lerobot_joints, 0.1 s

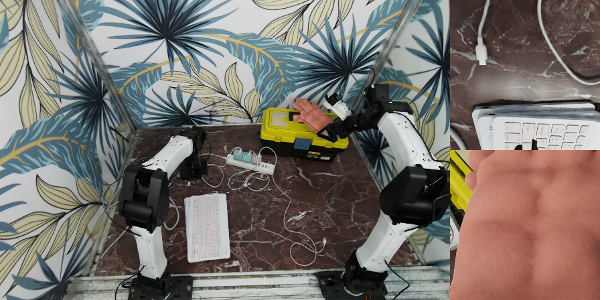R joints -11 108 107 -58 -31 -39, 472 -305 238, 52 42 -74, 61 -79 -3, 88. L joints -16 111 91 -68 1 -22, 355 202 90, -2 0 -100, 10 -100 0, 7. Camera -91 76 832, 63 1 -78, -2 -100 -3
{"right_j1.pos": -10.8, "right_j2.pos": 108.2, "right_j3.pos": 107.4, "right_j4.pos": -57.8, "right_j5.pos": -31.1, "right_j6.pos": -39.1, "right_grip.pos": 95, "left_j1.pos": -15.7, "left_j2.pos": 111.3, "left_j3.pos": 90.6, "left_j4.pos": -68.5, "left_j5.pos": 0.5, "left_j6.pos": -22.4, "left_grip.pos": 8}

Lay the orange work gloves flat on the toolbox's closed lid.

{"right_j1.pos": -7.5, "right_j2.pos": 115.3, "right_j3.pos": 113.0, "right_j4.pos": -54.3, "right_j5.pos": -27.7, "right_j6.pos": -36.0, "right_grip.pos": 51, "left_j1.pos": -15.7, "left_j2.pos": 111.3, "left_j3.pos": 90.6, "left_j4.pos": -68.5, "left_j5.pos": 0.5, "left_j6.pos": -22.4, "left_grip.pos": 8}
